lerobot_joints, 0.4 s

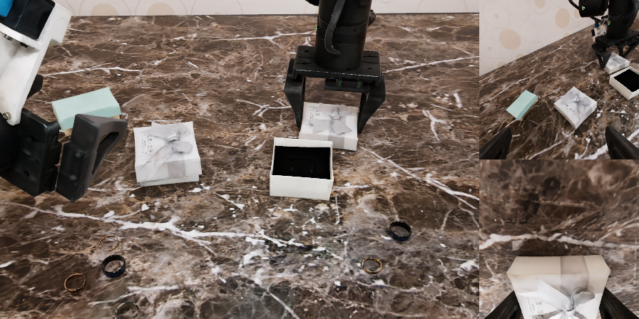R joints 27 128 100 -63 0 38, 378 -110 20, -2 0 -100, -19 -98 1, 74. L joints -45 29 10 -1 -18 6, 223 162 147, 86 -40 -32, -48 -85 -21, 94. Camera -146 9 397, 76 0 -65, 0 -100 -1
{"right_j1.pos": 27.2, "right_j2.pos": 128.4, "right_j3.pos": 100.2, "right_j4.pos": -62.7, "right_j5.pos": 0.1, "right_j6.pos": 38.3, "right_grip.pos": 78, "left_j1.pos": -44.9, "left_j2.pos": 29.1, "left_j3.pos": 10.0, "left_j4.pos": -0.9, "left_j5.pos": -17.6, "left_j6.pos": 6.2, "left_grip.pos": 99}

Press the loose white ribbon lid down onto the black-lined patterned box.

{"right_j1.pos": 31.2, "right_j2.pos": 123.1, "right_j3.pos": 105.7, "right_j4.pos": -72.7, "right_j5.pos": 4.4, "right_j6.pos": 41.8, "right_grip.pos": 75, "left_j1.pos": -44.9, "left_j2.pos": 29.1, "left_j3.pos": 10.0, "left_j4.pos": -0.9, "left_j5.pos": -17.6, "left_j6.pos": 6.2, "left_grip.pos": 100}
